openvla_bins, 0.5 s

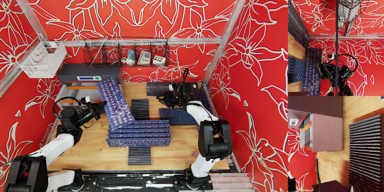R 98 19 874, -78 -4 62, 50 55 67, 36. L -219 41 778, 73 -54 42, -3 -63 -77, 2. Camera 873, -2 -64 -76

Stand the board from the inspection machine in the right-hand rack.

119 122 90 123 90 147 102 159 118 124 126 154 164 0
